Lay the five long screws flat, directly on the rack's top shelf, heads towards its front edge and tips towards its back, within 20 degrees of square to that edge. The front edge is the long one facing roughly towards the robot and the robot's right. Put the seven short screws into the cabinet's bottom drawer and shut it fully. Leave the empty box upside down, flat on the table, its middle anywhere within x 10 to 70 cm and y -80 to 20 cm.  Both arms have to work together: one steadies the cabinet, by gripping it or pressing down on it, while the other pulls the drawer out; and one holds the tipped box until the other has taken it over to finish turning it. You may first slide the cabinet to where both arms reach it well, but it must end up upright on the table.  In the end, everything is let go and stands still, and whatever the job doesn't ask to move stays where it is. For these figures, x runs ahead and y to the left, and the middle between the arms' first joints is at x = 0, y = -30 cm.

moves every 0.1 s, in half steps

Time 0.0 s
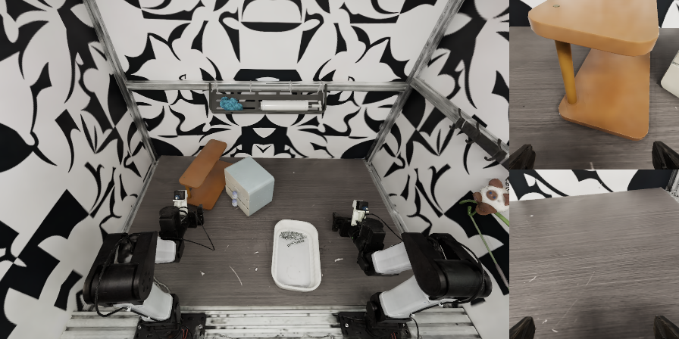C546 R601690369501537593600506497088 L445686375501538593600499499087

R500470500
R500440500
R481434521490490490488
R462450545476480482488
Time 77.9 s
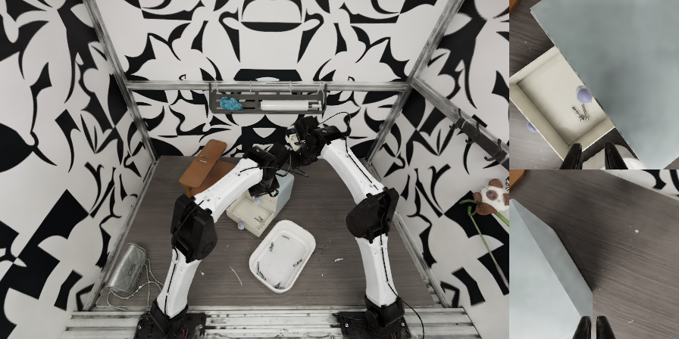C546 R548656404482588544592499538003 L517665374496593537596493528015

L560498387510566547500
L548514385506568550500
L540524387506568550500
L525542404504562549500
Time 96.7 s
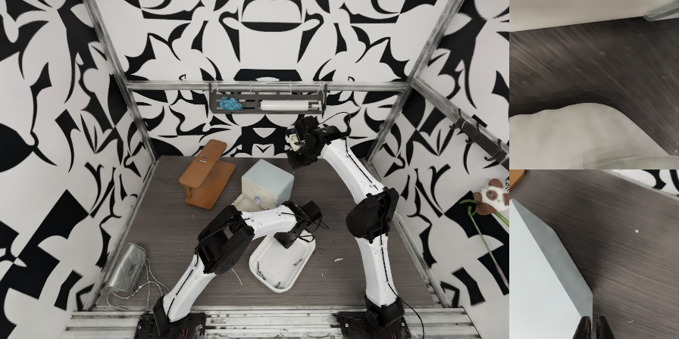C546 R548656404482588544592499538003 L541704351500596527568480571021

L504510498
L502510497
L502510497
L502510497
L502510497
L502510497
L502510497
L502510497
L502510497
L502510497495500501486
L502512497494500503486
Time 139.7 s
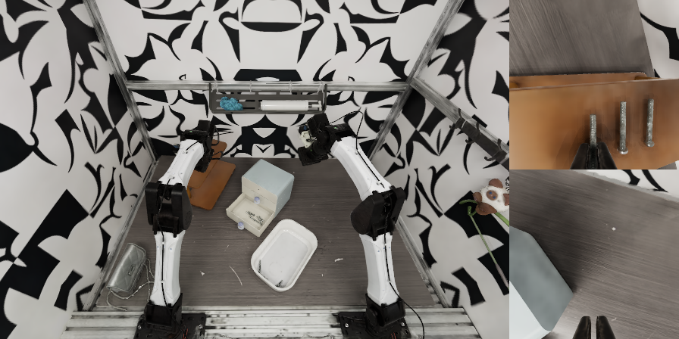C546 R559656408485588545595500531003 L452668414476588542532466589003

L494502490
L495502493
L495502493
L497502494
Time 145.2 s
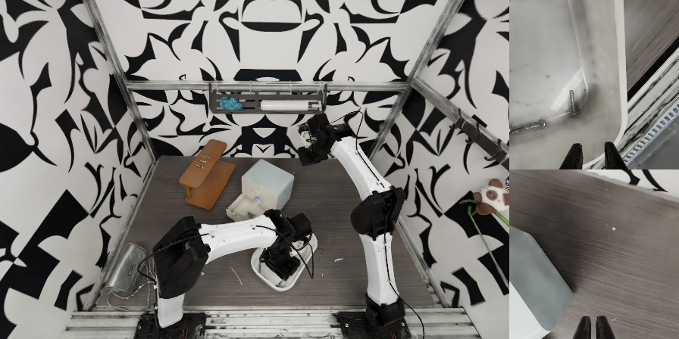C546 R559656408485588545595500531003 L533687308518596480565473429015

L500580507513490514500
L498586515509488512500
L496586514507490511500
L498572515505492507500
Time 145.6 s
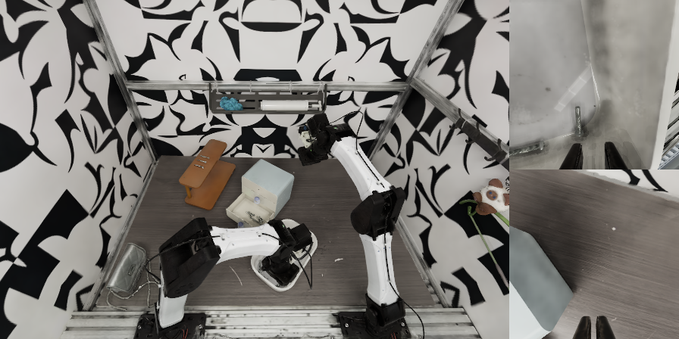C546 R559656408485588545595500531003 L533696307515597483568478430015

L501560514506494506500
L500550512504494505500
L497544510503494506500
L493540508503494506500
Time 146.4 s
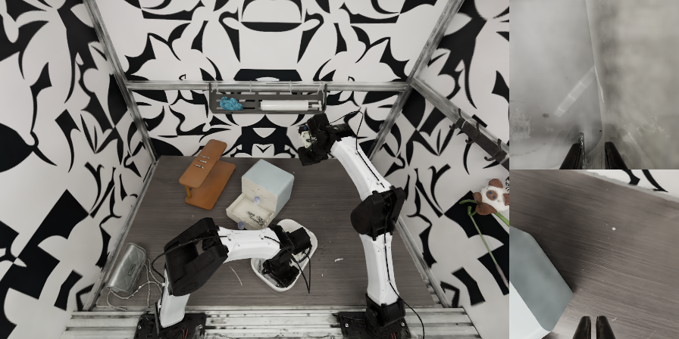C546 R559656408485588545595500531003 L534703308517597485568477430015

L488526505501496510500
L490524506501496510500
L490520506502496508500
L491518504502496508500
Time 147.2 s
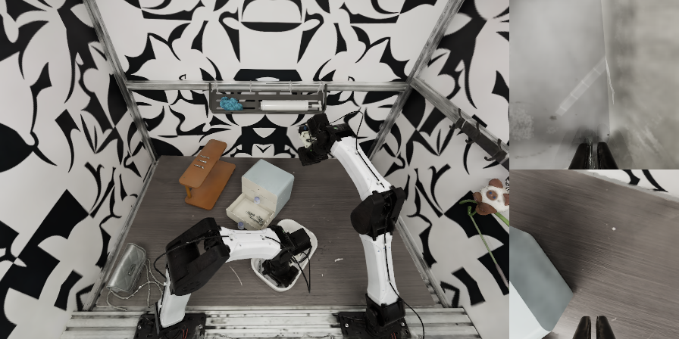C546 R559656408485588545595500531003 L533704309514598487569480431005

L486518508512500519500
L484518512516500521500
L480520514518498522500
L480522514513498517500
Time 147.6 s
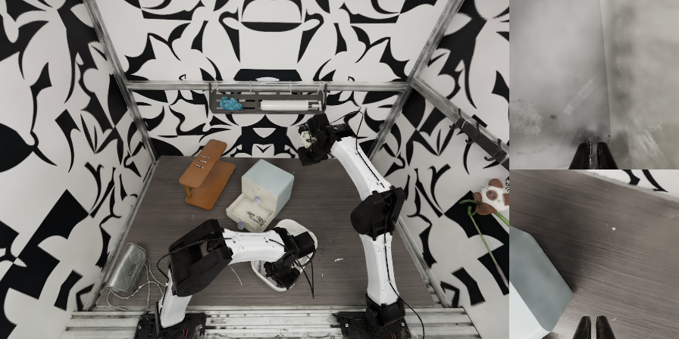C546 R559656408485588545595500531003 L533704309509599492569487429005

L483524513510498515500
L483522513506496513500
L483522513506496513500
L481522512506498513500
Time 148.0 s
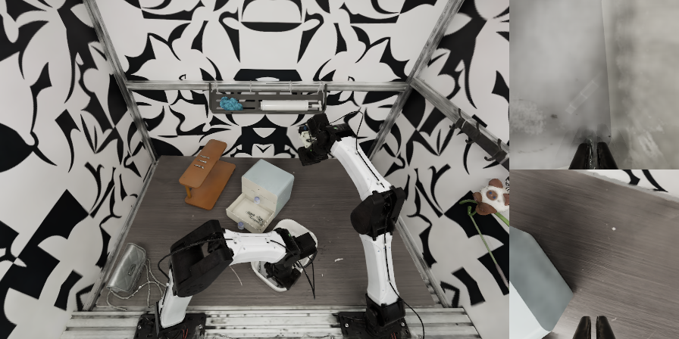C546 R559656408485588545595500531003 L533704309508599493570489429005

L481522512507498511500
L483522513507498511500
L483522513506498510500
L481522512506498510500
L481522512506498510500
L481522512506498510495
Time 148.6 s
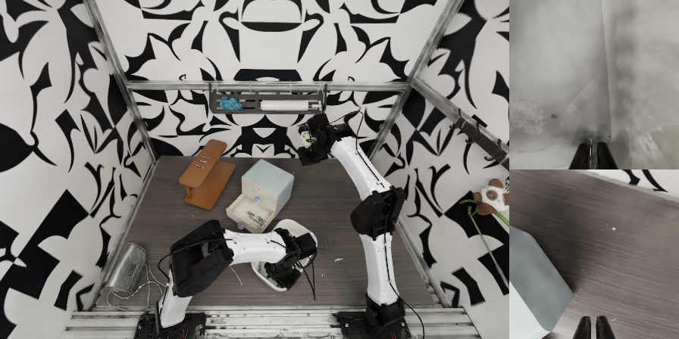C546 R559656408485588545595500531003 L533704309508599493570490429002

L481524512505498512495
L485524510504498509500
L485524510504498509500
L483514509504498509500
L485506510504498509500
L483480509504498509500
L487454511504498509500
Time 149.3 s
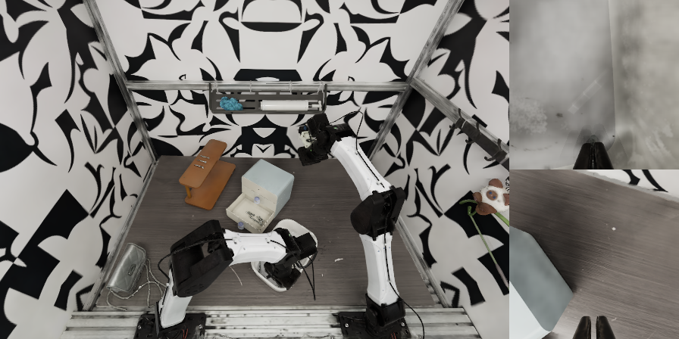C546 R559656408485588545595500531003 L532703310506600494570492429000

L488420509503498506500
L494394510
L490394506
L486402504
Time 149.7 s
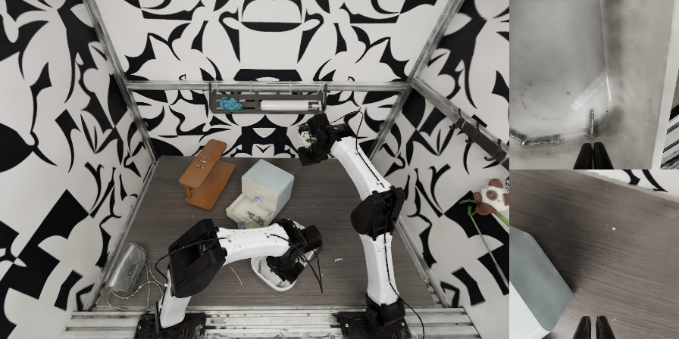C546 R559656408485588545595500531003 L534693311505600495570494429000

L484430500
L484454500
L486470501
L489472503
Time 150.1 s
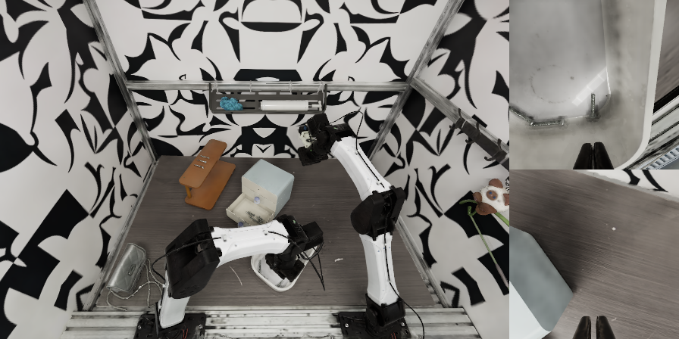C546 R559656408485588545595500531003 L532689310502600494571494429000

L495472504
L497472505
L500474504
L501480505
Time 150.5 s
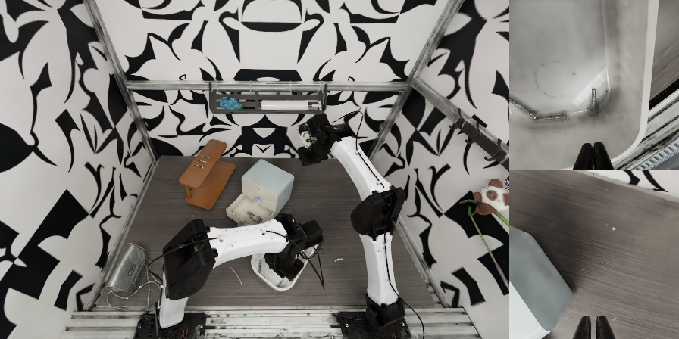C546 R559656408485588545595500531003 L532687310503600495571494429000

L501490503
hold
hold
hold
L501508498492500493516
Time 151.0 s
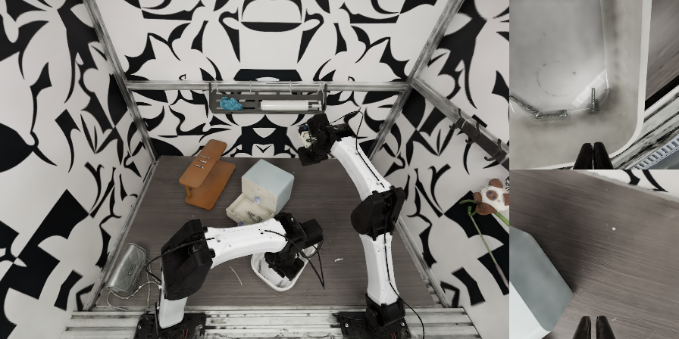C546 R559656408485588545595500531003 L532685310504600496571494429001

L500514496483500486516
L502532492476500477512
L506548482471502474500
L514558480476504474500
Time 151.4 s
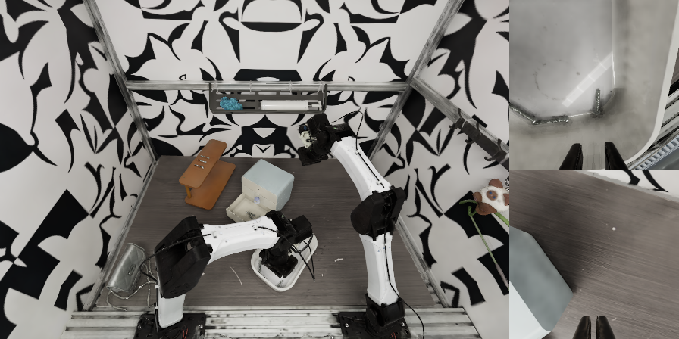C546 R559656408485588545595500531003 L529690311510599487572484433015

L521562480481506477500
L522560485488506481500
L522562490493506484500
L518560492494504490500
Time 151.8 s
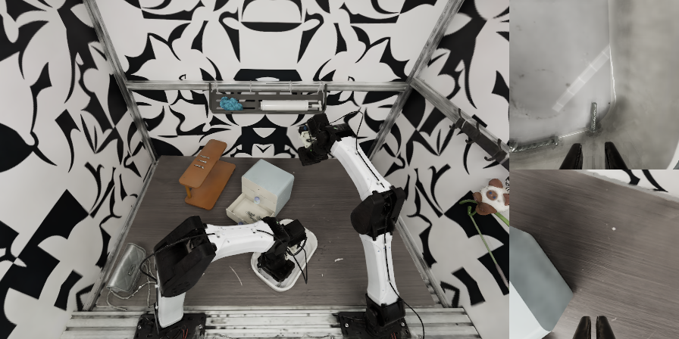C546 R559656408485588545595500531003 L530697310517597483570476433015

L513560494494504494500
L509554492493504496500
L506548490492504498500
L502540489492502498500
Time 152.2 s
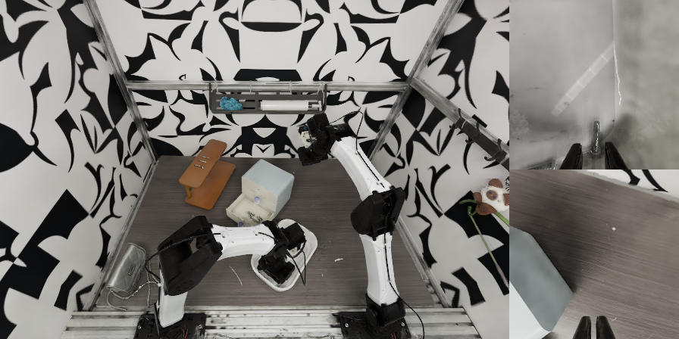C546 R559656408485588545595500531003 L531701310519597484569475432015

L502536489493502500500
L500534488493502500500
L498530487492502502500
L496530486492502502500
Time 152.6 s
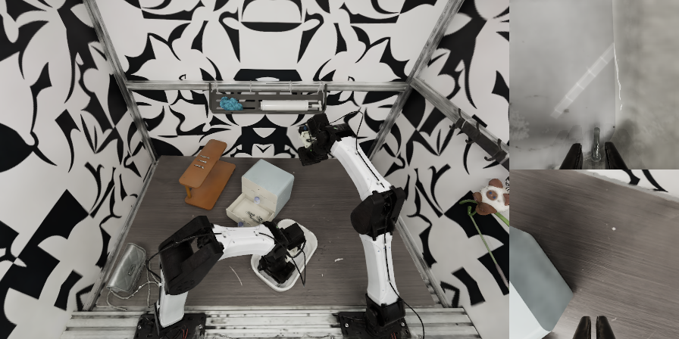C546 R559656408485588545595500531003 L532702311520597484569475432015

L495528485492502502500
L495528485492502502500
L496524486492502502500
L501514491
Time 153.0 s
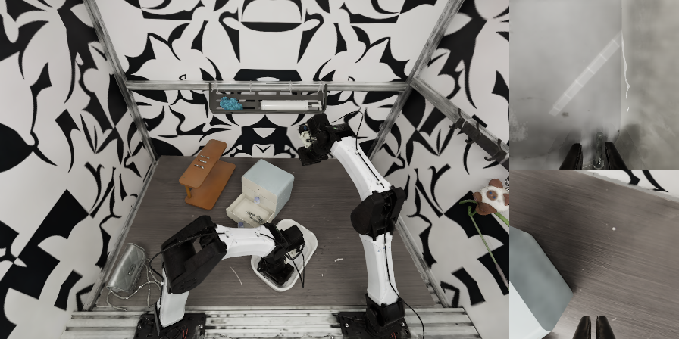C546 R559656408485588545595500531003 L531704310519596482569474433015

L501508494
L500508496
L499508495
L497510498501502505492
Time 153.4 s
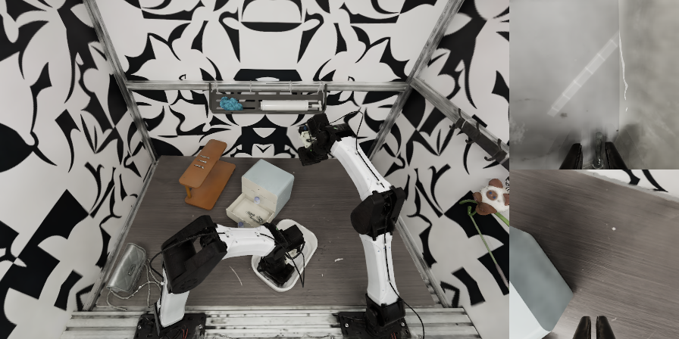C546 R559656408485588545595500531003 L532704309520596480569472433013

L496510500505502507492
L491510504513502517500
L487508511523500525500
L485510514529500530500
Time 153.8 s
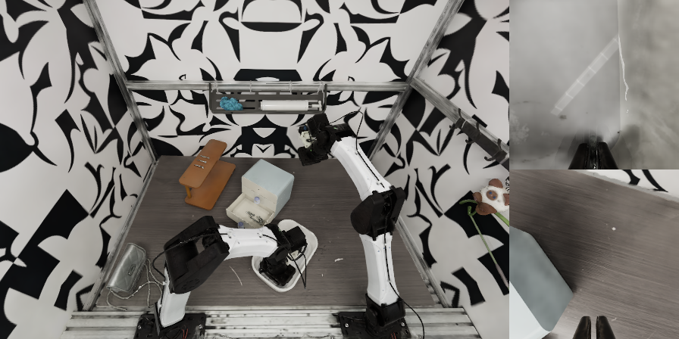C546 R559656408485588545595500531003 L532705309516597483569477431005

L479512516531498534500
L479514516524496526500
L479514516519496520500
L479514516514494515500
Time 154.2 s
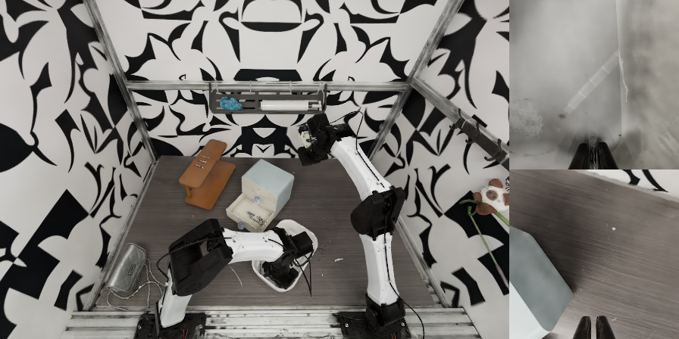C546 R559656408485588545595500531003 L532705309509599490569486429005

L481514517513494514500
L482514515513496514500
L482514515511496513500
L482514515511496513500
L484514516511496513500
L484512516511496513500
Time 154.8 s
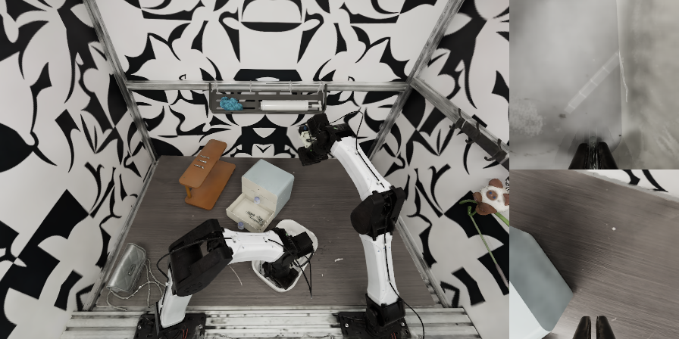C546 R559656408485588545595500531003 L532705309509599491569487429005

L484514516511496513500
L484514516512496511500
L484514516512496511495
L482514515512496511495
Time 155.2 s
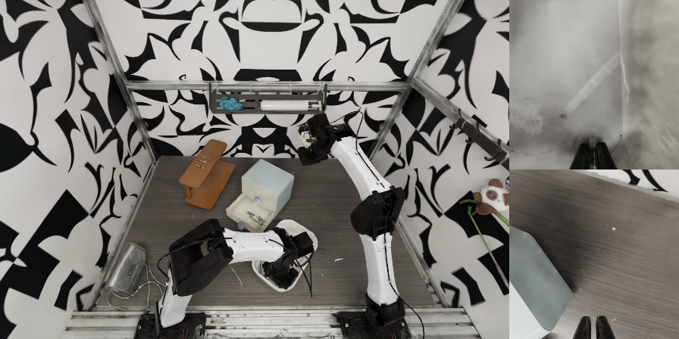C546 R559656408485588545595500531003 L532705309509599491569487429003

L482514515511496513500
L480514514511496513500
L480506514511496513500
L482496515511496513497
L482470515512496511497
L484444516512496511497
L487412515511496509497
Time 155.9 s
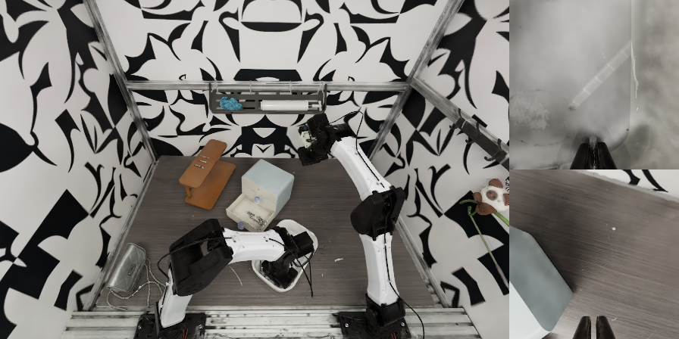C546 R559656408485588545595500531003 L531703310505600492570491429003

L494382515510496503497
L491382511508496502497
L486388508508496502497
L481420505508496502497
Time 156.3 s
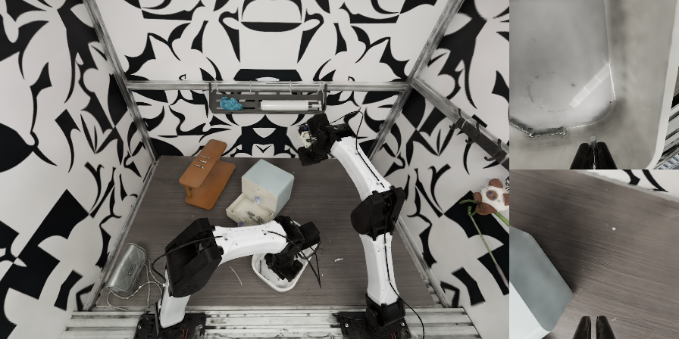C546 R559656408485588545595500531003 L532691311505600492570491429003

L480446502507498504497
L482460503508498502497
L489462507509498501497
L494462510510498499497
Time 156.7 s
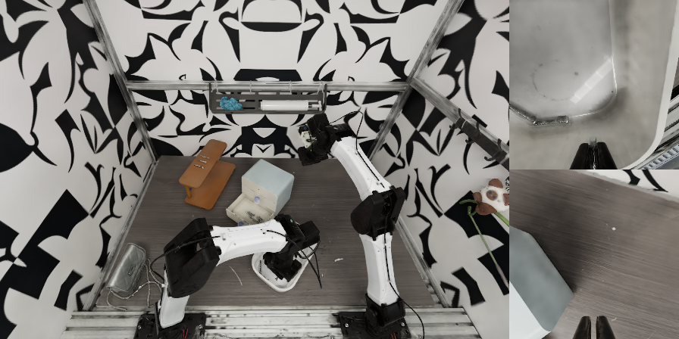C546 R559656408485588545595500531003 L530690310502600492570493429003

L494462510510498499497
L497466510509498496497
L499474506506498497497
L500488504
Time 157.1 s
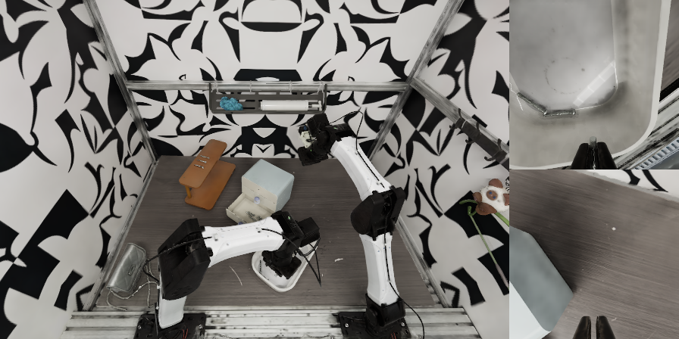C546 R559656408485588545595500531003 L530685311504600496570494429003

hold
L500506500
L501506498
L501506498
L500506500
L501506498
L501506498
L501506498
L501506498
L500506500
L500506500
L501506498
L501506498
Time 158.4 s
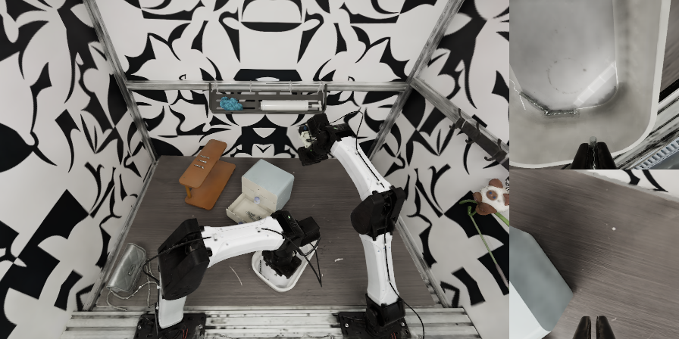C546 R559656408485588545595500531003 L530685312503600496571495430003

L500504500
hold
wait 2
L500486532504474498497
L500470564508446498497
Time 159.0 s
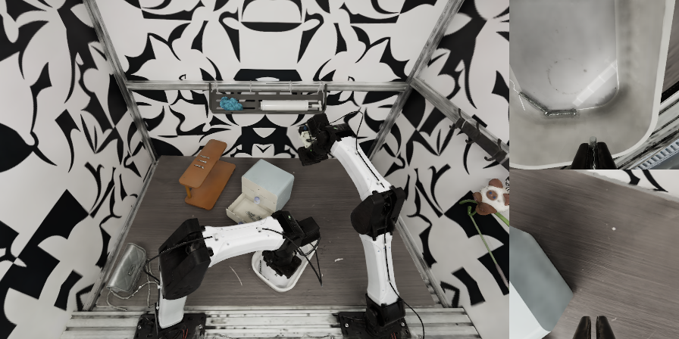C546 R559656408485588545595500531003 L530685313504600496574495433003

L497466602514418496497
L492466627518400497497
L477478632518392497497
L469486630518388497497
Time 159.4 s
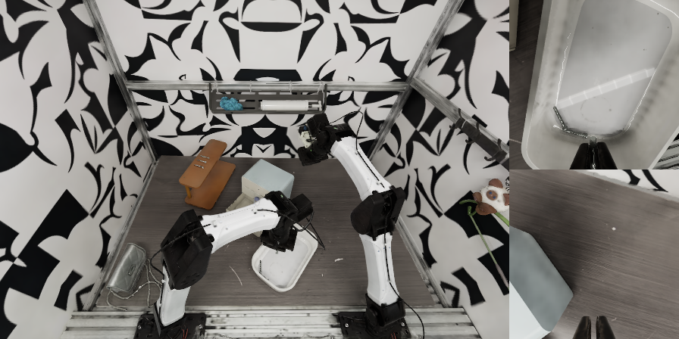C546 R559656408485588545595500531003 L529681331506600505596495474003

L462490630520386493497
L462490635521386491497
L456494636525386489497
L452498639526386487497
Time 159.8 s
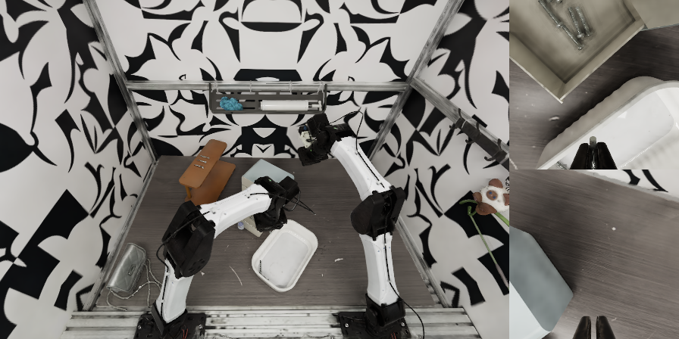C546 R559656408485588545595500531003 L522682351503599515595492529003

L451512622526396487497
L454520607523408488497
L473540575519438490497
L487562546514464496497
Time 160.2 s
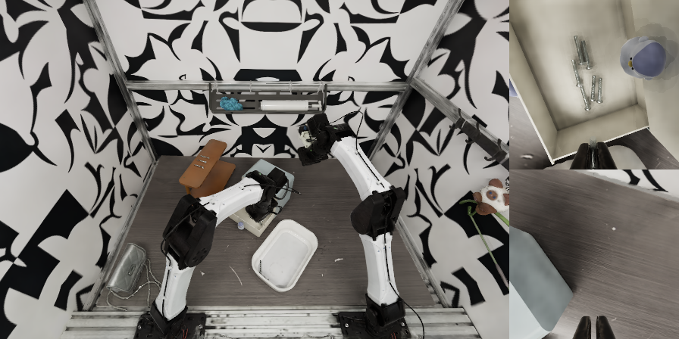C546 R559656408485588545595500531003 L516687365500597524575484564003

L497572526509482501497
L503570523507490500497
L503552523509494501497
L504540521509496501497
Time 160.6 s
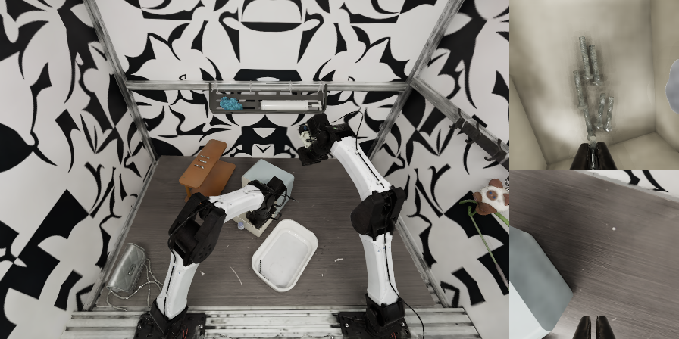C546 R559656408485588545595500531003 L516698366499597524572484568003

L502522517509498501514
L499510513506498501512
L495504509505498503509
L493502508
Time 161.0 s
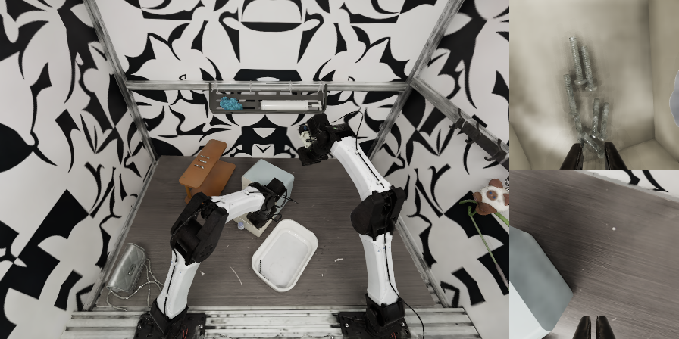C546 R559656408485588545595500531003 L517700367500597526571482568014

L493490505
L489478503
L489458498
L489436498
